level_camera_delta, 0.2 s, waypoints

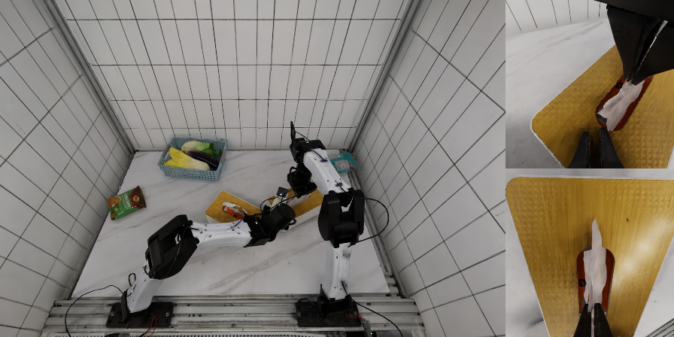R 176 758 515, 0 100 -3, 48 -2 -88, 5. L 109 777 469, 35 50 79, 92 -3 -39, 5. Camera 885, 0 76 65, 100 0 0

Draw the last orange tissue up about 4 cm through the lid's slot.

R500497501501500500495 L492511494496502506499
